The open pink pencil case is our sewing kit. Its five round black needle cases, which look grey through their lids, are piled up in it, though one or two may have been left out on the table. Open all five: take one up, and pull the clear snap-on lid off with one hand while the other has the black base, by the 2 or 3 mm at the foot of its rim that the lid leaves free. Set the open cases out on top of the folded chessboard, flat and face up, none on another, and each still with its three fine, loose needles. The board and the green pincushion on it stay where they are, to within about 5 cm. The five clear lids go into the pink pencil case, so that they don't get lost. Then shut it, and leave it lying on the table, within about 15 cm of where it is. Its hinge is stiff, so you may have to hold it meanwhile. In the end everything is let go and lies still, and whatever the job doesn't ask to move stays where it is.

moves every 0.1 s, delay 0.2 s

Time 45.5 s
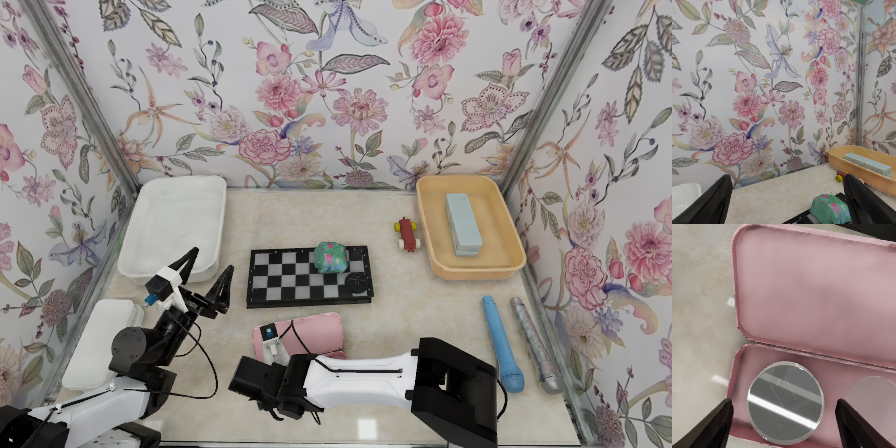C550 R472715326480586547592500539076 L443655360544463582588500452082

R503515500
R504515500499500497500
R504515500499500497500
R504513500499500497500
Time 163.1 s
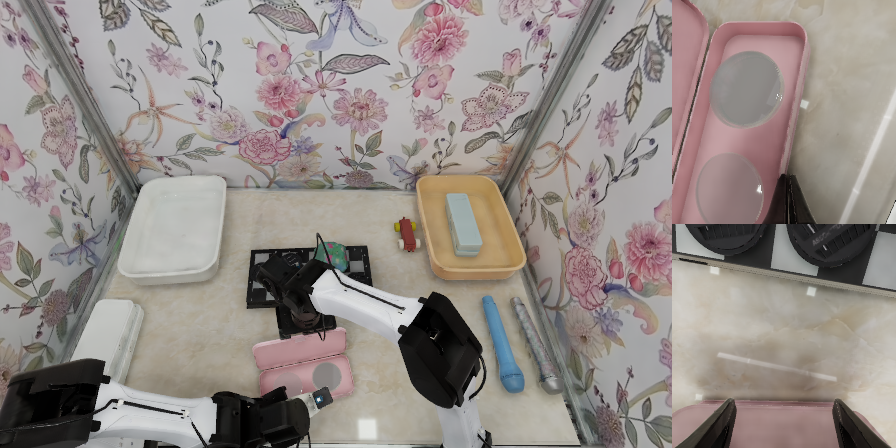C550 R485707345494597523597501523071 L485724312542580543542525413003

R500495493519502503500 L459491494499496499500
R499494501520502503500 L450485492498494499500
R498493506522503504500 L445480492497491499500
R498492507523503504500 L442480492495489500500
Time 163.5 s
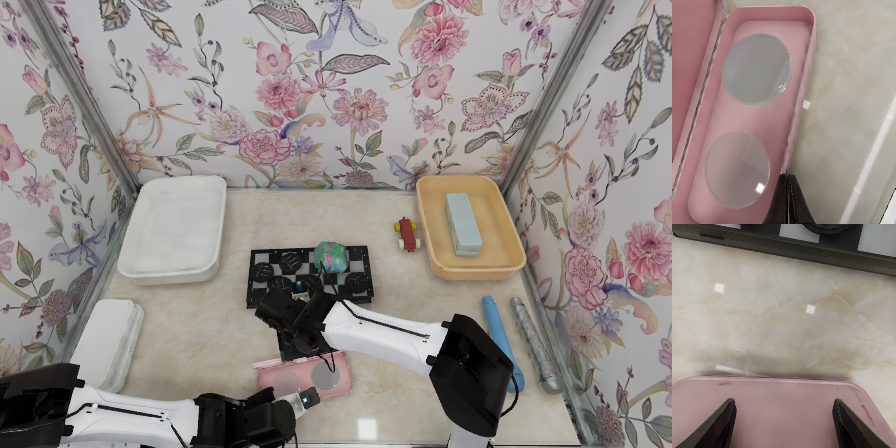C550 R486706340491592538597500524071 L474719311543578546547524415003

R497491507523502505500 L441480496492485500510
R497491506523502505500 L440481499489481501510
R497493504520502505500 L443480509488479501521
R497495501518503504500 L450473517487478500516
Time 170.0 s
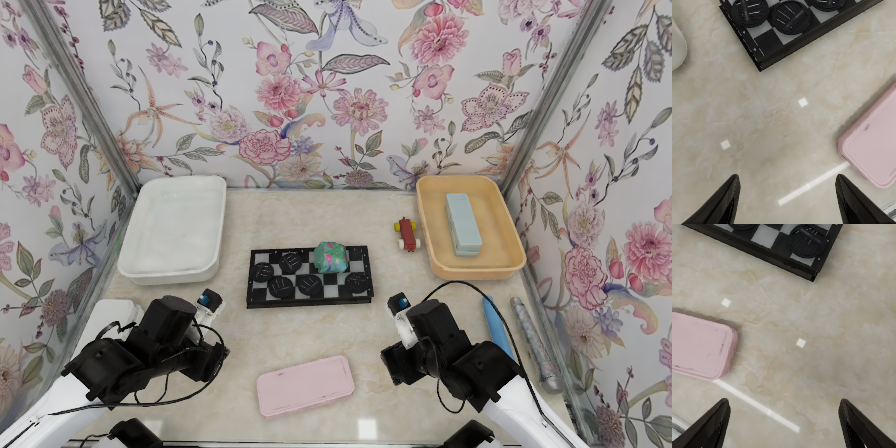C550 R533693333473582550587499549080 L441693333527583549589499454070

hold
hold
hold
hold
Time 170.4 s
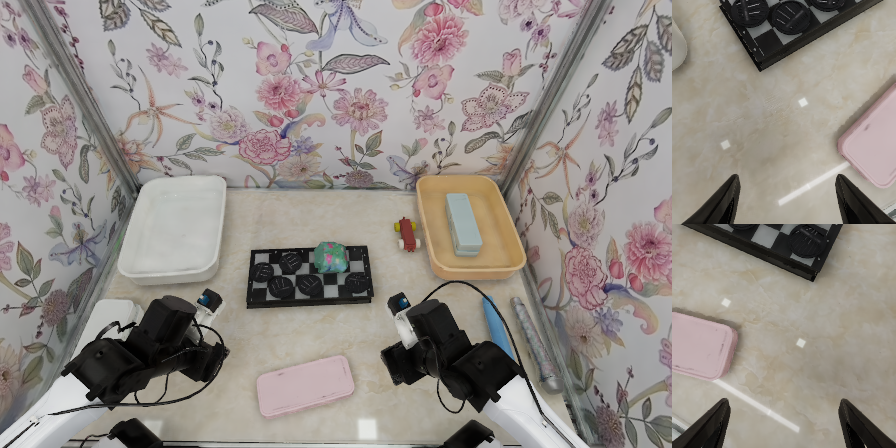C550 R533693333473582550587499549080 L441693333527583549589499454070

hold
hold
hold
hold
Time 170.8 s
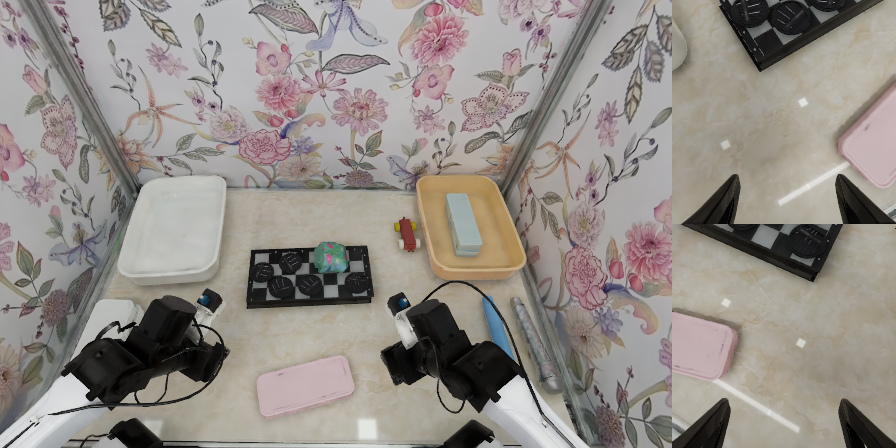C550 R533693333473582550587499549080 L441693333527583549589499454070

done
